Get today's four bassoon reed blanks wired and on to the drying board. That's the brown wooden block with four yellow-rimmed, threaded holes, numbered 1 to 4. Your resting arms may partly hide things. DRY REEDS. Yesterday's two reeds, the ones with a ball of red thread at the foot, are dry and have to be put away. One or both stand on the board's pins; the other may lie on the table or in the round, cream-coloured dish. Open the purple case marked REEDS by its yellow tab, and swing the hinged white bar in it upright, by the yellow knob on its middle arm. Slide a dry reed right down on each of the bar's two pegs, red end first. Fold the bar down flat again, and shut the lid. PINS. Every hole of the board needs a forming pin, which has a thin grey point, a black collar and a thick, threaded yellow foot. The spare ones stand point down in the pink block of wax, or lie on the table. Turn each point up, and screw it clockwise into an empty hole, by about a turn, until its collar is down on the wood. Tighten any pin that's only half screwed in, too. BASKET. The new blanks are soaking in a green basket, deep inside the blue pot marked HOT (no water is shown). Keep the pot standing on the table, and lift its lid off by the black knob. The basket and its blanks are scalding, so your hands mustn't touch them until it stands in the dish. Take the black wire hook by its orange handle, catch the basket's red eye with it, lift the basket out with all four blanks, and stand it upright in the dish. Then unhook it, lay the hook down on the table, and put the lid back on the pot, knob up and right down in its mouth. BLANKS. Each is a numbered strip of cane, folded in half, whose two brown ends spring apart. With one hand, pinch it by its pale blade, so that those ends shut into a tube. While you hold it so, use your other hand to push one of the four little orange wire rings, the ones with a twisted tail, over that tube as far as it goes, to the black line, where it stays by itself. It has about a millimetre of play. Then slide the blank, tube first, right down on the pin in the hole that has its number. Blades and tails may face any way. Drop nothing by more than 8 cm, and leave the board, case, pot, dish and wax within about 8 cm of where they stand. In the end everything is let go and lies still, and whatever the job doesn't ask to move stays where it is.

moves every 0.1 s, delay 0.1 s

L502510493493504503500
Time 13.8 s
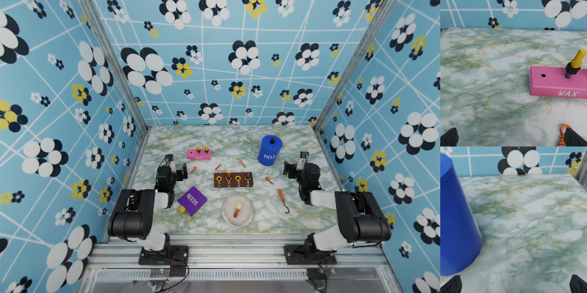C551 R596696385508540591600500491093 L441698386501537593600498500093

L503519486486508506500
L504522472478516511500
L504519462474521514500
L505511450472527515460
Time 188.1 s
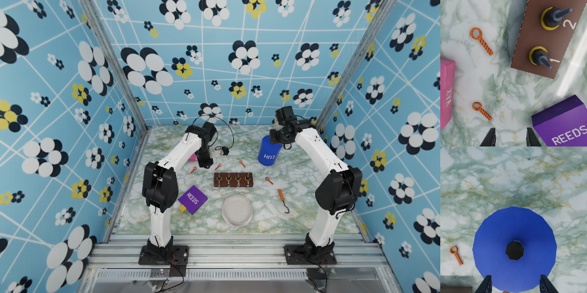C551 R569669402501585553600499499042 L480686378511599508529504404027

L447468519506468479500
L464478511504478484500
L478484507504485487500
L496489504503493490500
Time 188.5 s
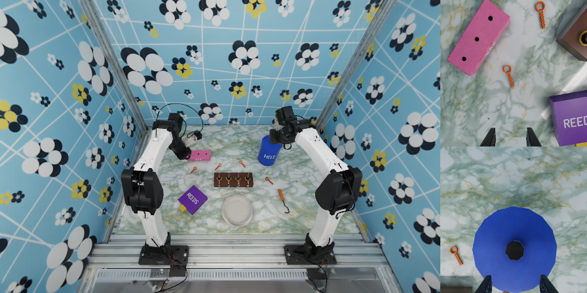C551 R569669402501585553600499499042 L458678384520596518560502420027

L505490502503496491500
L509491501503498492500
L508491501503499493500
L507491501504499494500
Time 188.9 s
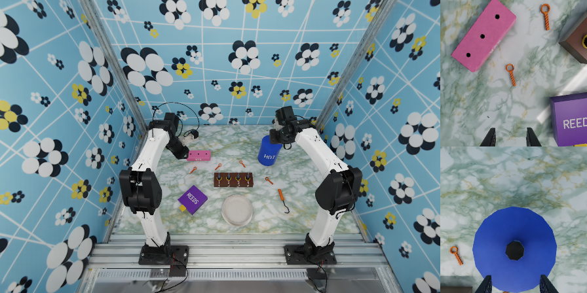C551 R569669402501585553600499499042 L456678385522596518563501422027

L507491501504499494500
L506492501503499495500
L504495502502499496500
L502499502
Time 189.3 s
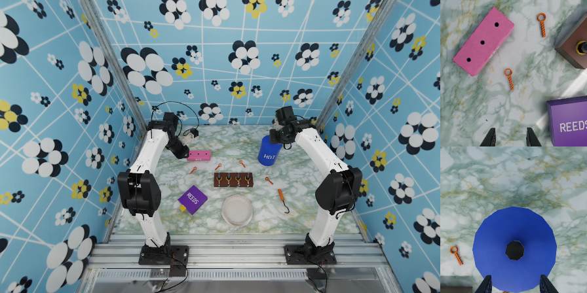C551 R569669402501585553600499499042 L458675385525594521563500423027

hold
hold
L499502500
L499502499
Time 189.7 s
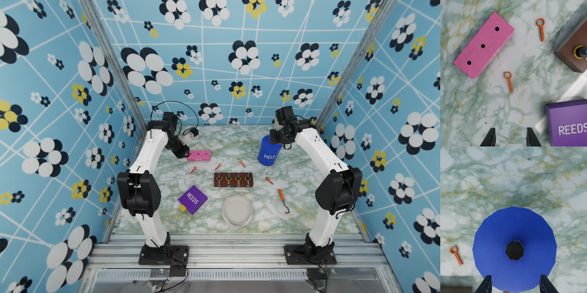C551 R569669402501585553600499499042 L458675385527594522564500423027

L499502499
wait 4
R500501502
R500503504
R500506507501500501500
R499510510
R499515513
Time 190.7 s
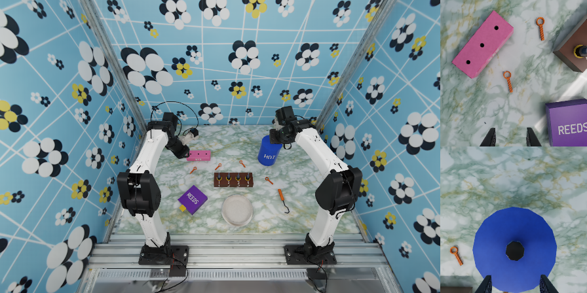C551 R568669403501585553600500499042 L458675385527594522564499423027

R499521514
R500526514
R500528513
R500526510
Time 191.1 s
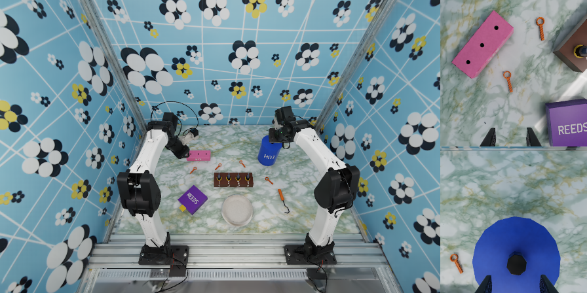C551 R568671406501584555600500499042 L458675385527594522564499423027

R500524509
R500521507
R501519505497500499500
R501517504497500499500
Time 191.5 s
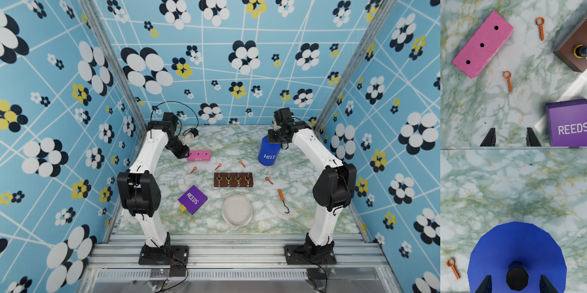C551 R568675408500584555600500498042 L458675385527594522564499423027

R501516503
R501513502
R501512502
R501511502
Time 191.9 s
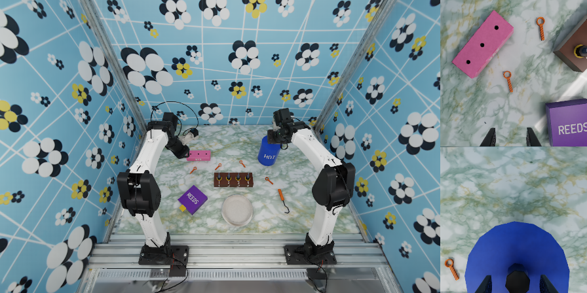C551 R568676408501584554600500498042 L458675385527594522564499423027

R501511502
R501508501499500500460
R501505501499500500460
R501502500500500500480
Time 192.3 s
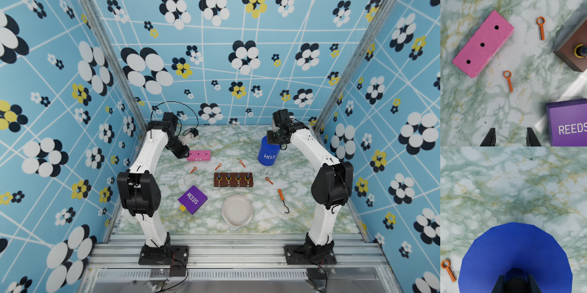C551 R568678409501585553600500498020 L458675385527594522564499423027

R500502500500500500480
R500502499500500500480
R500502499
hold
R500502499
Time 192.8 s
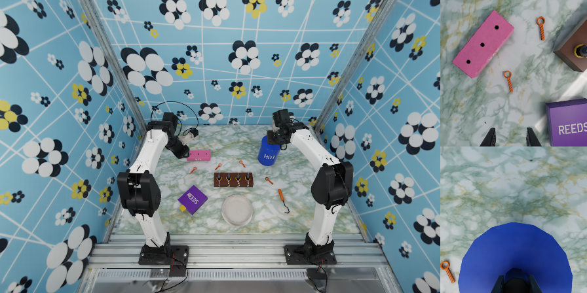C551 R568678409501585553600499499021 L458675385527594522564499423027

R500502498
R500502498
R500502498
R500502499
R500502499
R500500497498500500490
R501499495497500500490
R501492494496500500490
R501484493496500500490
R506475496497499500490
R510468499500498500490
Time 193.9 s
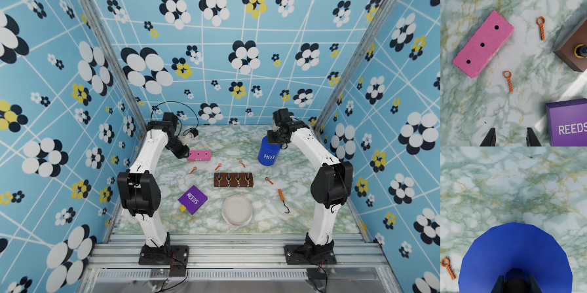C551 R569678408501586551600499499021 L458675385527594522564499423027

R522467504
R531472506503498500490
R541481508502498500490
R546488508502497499490
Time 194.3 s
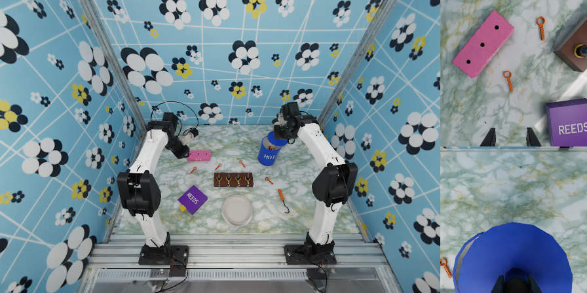C551 R577671410501585552600500498021 L458675385527594522564499423027

R544488508502497499490
R540487508503497499490
R527485508503497500490
R517485506503497500490
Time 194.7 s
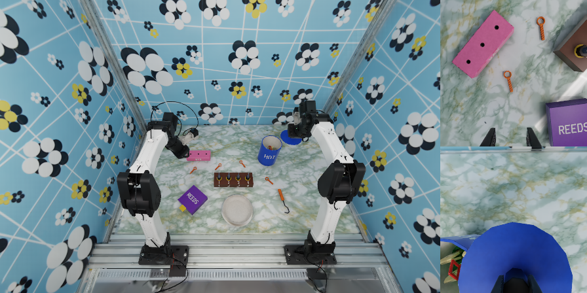C551 R594671412503586551600499496021 L458675385527594522564499423027

R505486504503497500490
R499487502503497500490
R495487501503497500490
R495487501502498500490
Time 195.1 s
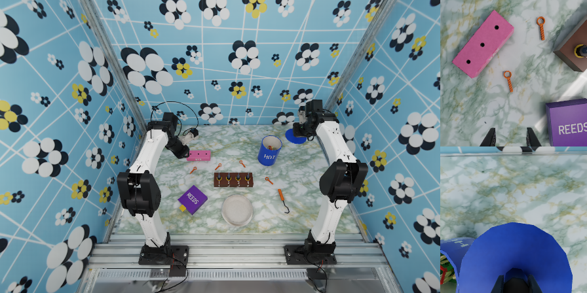C551 R599671413503586552600499496021 L458675385527594522564499423027

R495487501502498500490
R496487501
R496488501
R496492501
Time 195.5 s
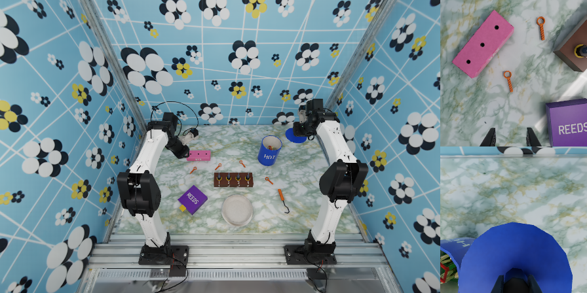C551 R599669414503585553600499497021 L458675385527594522564499423027

R497496500
R497498500
hold
hold
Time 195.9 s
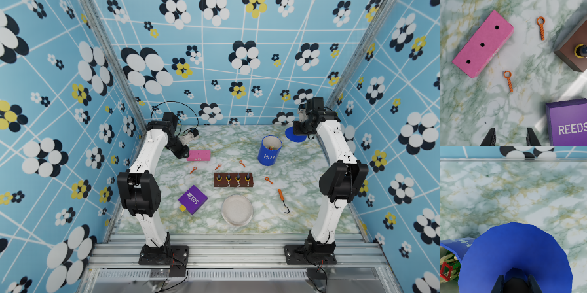C551 R598668414502585553600499498021 L458675385527594522564499423027

hold
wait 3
R504501511506501500490
R508502521511503500490
R513519528513503500490
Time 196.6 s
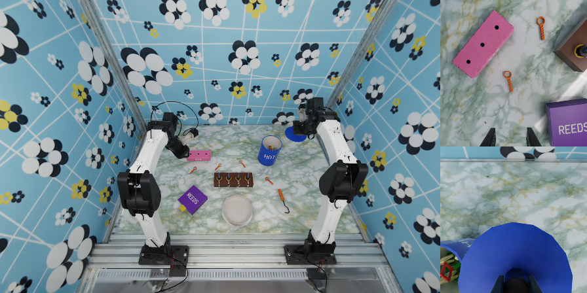C551 R598668415502584554600499498021 L458675385527594522564499423027

R517533529514504501490
R517553521511504501490
R519565513508504501490
R518565504505504501490
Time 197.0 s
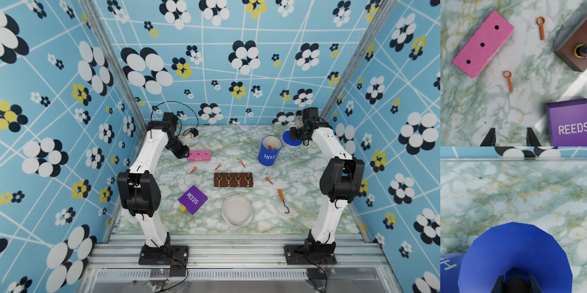C551 R600685418502582557600499497021 L458675385527594522564499423027

R516561500503504501490
R513549499502503500490
R511538499502503500490
R508525501502502500490
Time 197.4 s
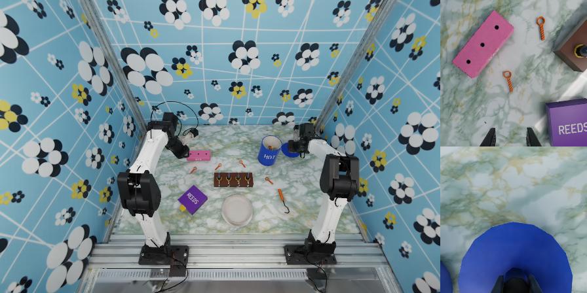C551 R603705415503584554600500494021 L458675385527594522564499423027

R507518502503502500490
R506514501
R506515499501502500490
R506513498
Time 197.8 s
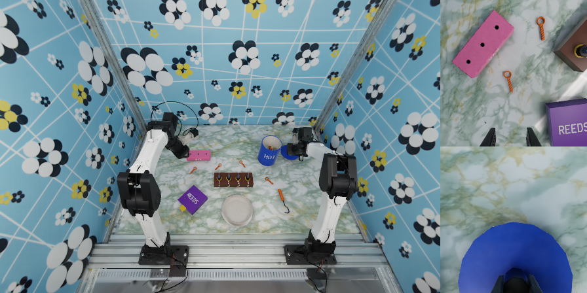C551 R604710416503583556600500494021 L458675385527594522564499423027

R506511497
R506509497
R506508497
R506507497
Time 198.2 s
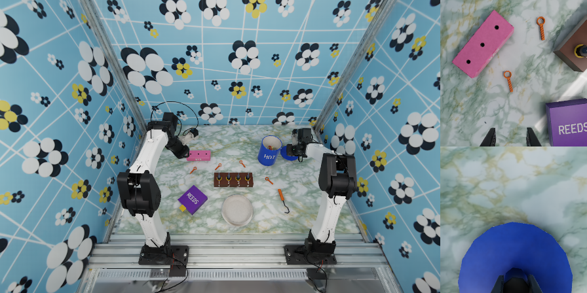C551 R604712416503583556600500494021 L458675385527594522564499423027

R506507497
R506507496
R505506497
R503503499
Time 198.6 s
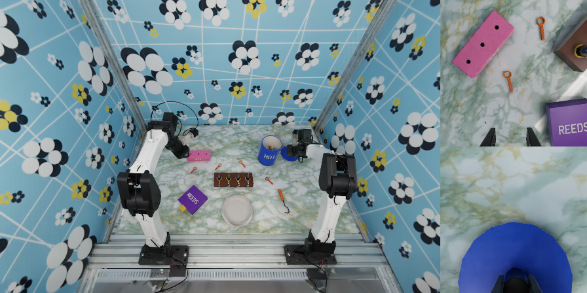C551 R604713415504583556600500494021 L458675385527594522564499423027

R502502499
R501502499
R500502498
R500503498
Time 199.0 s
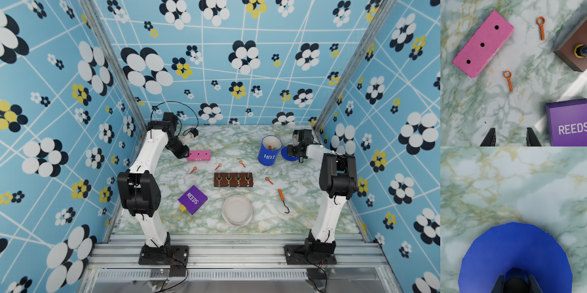C551 R605713415504583556600500493021 L458675385527594522564499423027

R500503498
R500502498
R500502498
R500502498
R500502498
R500502498
R500502498
R500502498
R500502498
R500502498
R500502498
R500502498
R500502498
R500502498
R500502498498500500522
R500502498498500500522
R500500496498500500519
R499495497
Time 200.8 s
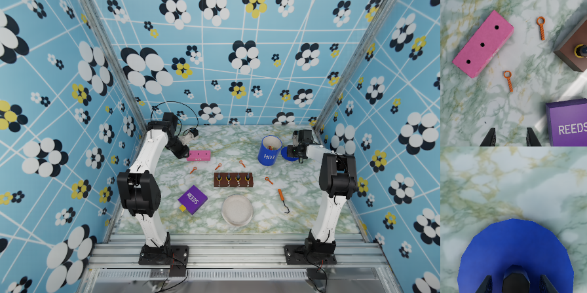C551 R605714414504584554600500493041 L458675385527594522564499423027

R499488492499500500500
R498480487499500501500
R493476469493501502500
R489473452487502504500
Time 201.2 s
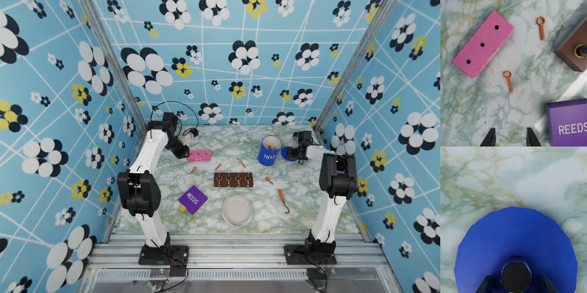C551 R605716411503586551600500492041 L458675385527594522564499423027

R480474435478504505500
R472477422472504507500
R464481410466503507493
R458485401461501506493
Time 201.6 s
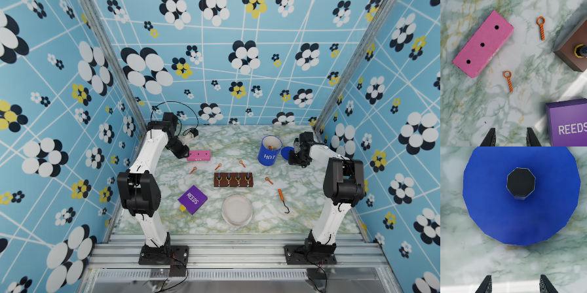C551 R600712392500596530599503488040 L458675385527594522564499423027

R457483401459497504495
R459481402459494502500
R462480418463489499500
R464480434469485498500
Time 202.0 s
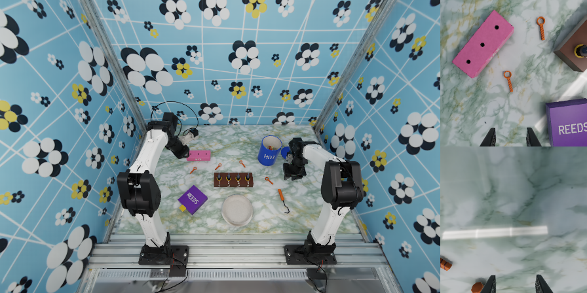C551 R588711365497599490600502492034 L458675385527594522564499423027

R471485460479485498500
R478492480486487498500
R488494491492492499500
R494492496496495499500
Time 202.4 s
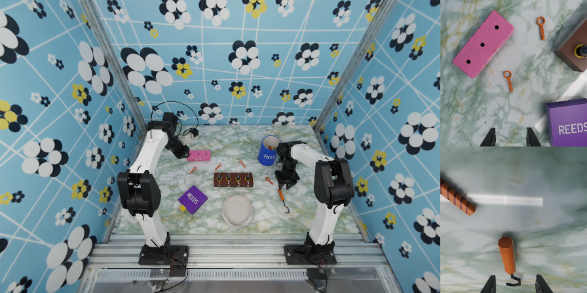C551 R578710354502595469600500505034 L458675385527594522564499423027

R498489497498497500500
R498489498499497500500
R498490498
R498490499
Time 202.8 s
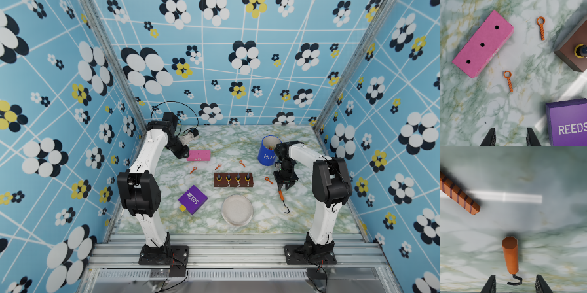C551 R577710353503594467600499506034 L458675385527594522564499423027

R498491499
R499493499
R500496498
R501497499
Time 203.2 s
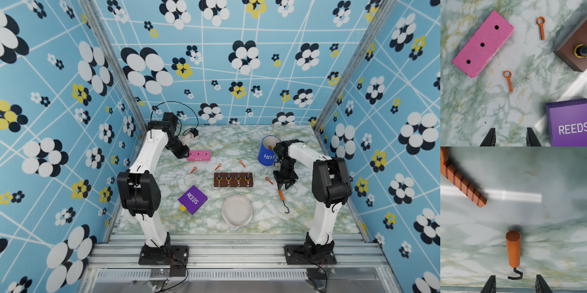C551 R577708353503594466600500508034 L458675385527594522564499423027

R500498501
R500498501
R500498502
R500498502
R500498501
R500498501
R500498501
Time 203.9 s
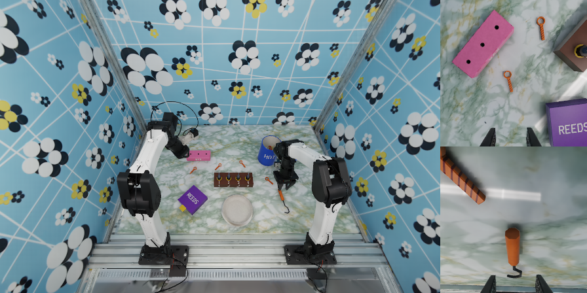C551 R577708353504594466600499509034 L458675385527594522564499423027

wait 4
R500503501
R499505501
R499510500501500500500
R498515498501499500500
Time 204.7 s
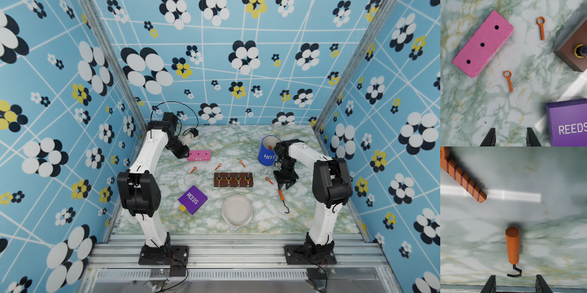C551 R577707353503594467600499509034 L458675385527594522564499423027

R498520496
R498521495
R499521496
R499521496
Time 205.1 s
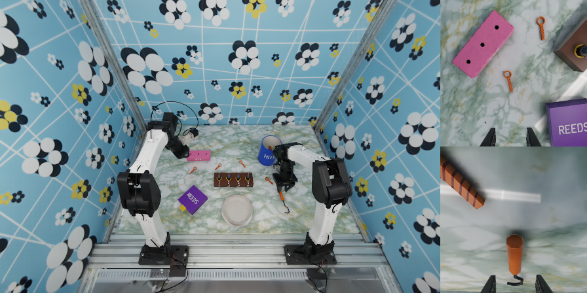C551 R577712351504594466600499510034 L458675385527594522564499423027

R499518496
R499517496
R500513497500500500500
R500510497
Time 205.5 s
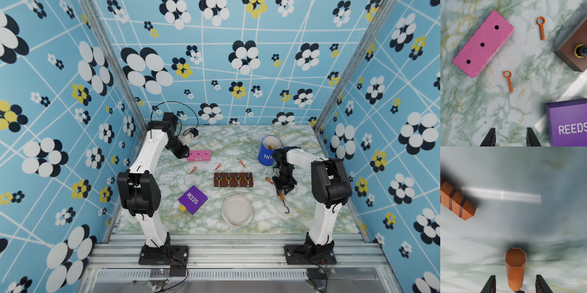C551 R577716349504594466599499510034 L458675385527594522564499423027

R500507498
R500507497
R500506498
R500505498
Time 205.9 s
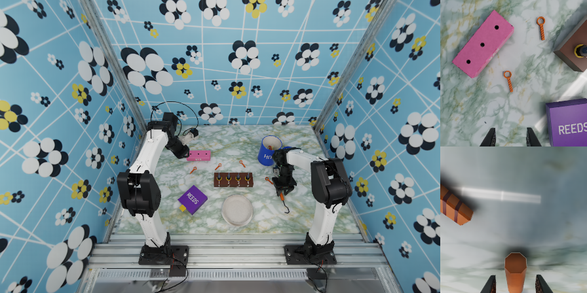C551 R577717349504594467599499510034 L458675385527594522564499423027

R500505498
R500505498
R500505498499500500466
R500504499499500500466
R500503499499500500487
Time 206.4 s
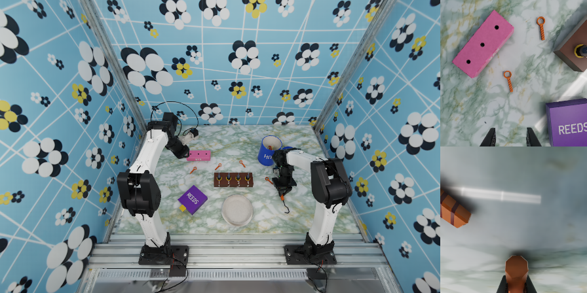C551 R577717349504594467599499510013 L458675385527594522564499423027

R500503499499500500487
R500503499499500500487
R500503499
R500502499
R500502499
R499502499
R499502499
R500502499
R500502499
R499502499
R499502499
R500499498
R501496497498500499490
R505486504503503499490
R508476510507505498490
R515459531520509498490
R521442551533511498490
R527424574548511499490
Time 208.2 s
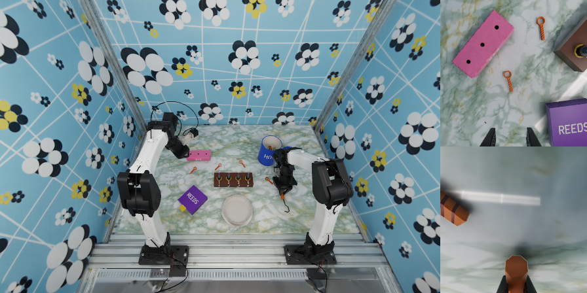C551 R578714352504596472600498507013 L458675385527594522564499423027

R528416588557510500490
R523411591560505501490
R518407592560501501490
R511398590561495500490
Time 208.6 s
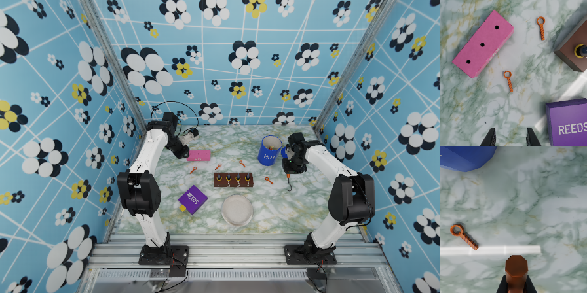C551 R585695373502598520600498497013 L458675385527594522564499423027

R505387589564492500490
R494379582566487501490
R485373575567484503490
R472392558560481505490
